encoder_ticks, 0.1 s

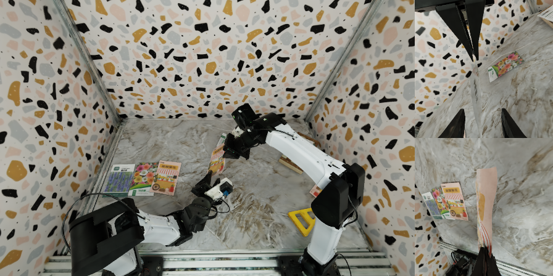R joints 31 111 106 -63 -20 50, 352 -23 199, 12 47 -87, -23 -84 -49, 3. L joints -62 92 25 59 -42 32, 275 25 161, 93 -34 -11, -34 -72 -61, 41. Camera -55 61 795, 64 -2 -77, -1 -100 1
2398,3311,3250,1327,1820,2622,3,1339,3100,2328,2717,1574,2414,41

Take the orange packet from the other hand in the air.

2398,3311,3250,1327,1820,2623,0,1360,3115,2342,2721,1594,2418,33
